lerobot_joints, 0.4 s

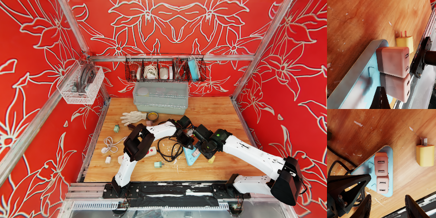R joints 44 73 56 -62 8 89, 188 -155 125, 22 3 -98, -70 -69 -17, 50. L joints -48 122 88 -38 38 -9, 229 -110 67, -30 -60 -74, -61 -48 63, 0. Camera -128 63 883, 64 1 -77, 0 -100 -1
{"right_j1.pos": 44.0, "right_j2.pos": 73.2, "right_j3.pos": 56.0, "right_j4.pos": -62.5, "right_j5.pos": 7.9, "right_j6.pos": 88.6, "right_grip.pos": 54, "left_j1.pos": -48.4, "left_j2.pos": 121.6, "left_j3.pos": 88.1, "left_j4.pos": -38.0, "left_j5.pos": 37.7, "left_j6.pos": -8.7, "left_grip.pos": 0}

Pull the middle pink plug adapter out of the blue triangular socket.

{"right_j1.pos": 42.3, "right_j2.pos": 75.5, "right_j3.pos": 56.1, "right_j4.pos": -60.5, "right_j5.pos": 2.4, "right_j6.pos": 86.1, "right_grip.pos": 55, "left_j1.pos": -48.4, "left_j2.pos": 121.6, "left_j3.pos": 88.1, "left_j4.pos": -38.0, "left_j5.pos": 37.7, "left_j6.pos": -8.7, "left_grip.pos": 0}
